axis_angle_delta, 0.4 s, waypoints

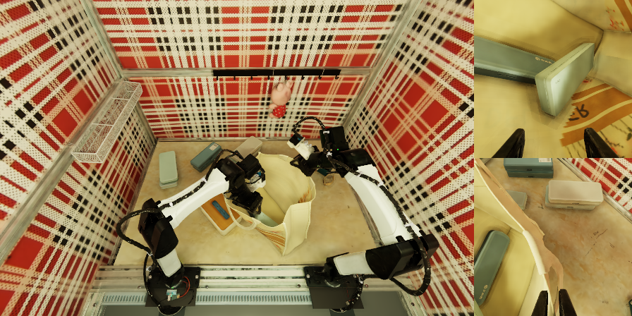R 346 -166 294, 50 48 -72, 74 -66 8, 9. L 198 -1 196, -14 -39 -91, -58 -71 40, 50. Camera -118 57 886, 63 0 -77, 0 -100 -1

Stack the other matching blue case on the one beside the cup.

right rotation: 0.69 0.65 -0.32 0.1; gripper: 0.0
left position: 0.7 -1.1 -4.1; rotation: -0.23 0.52 -0.83 1.1; gripper: 4.9
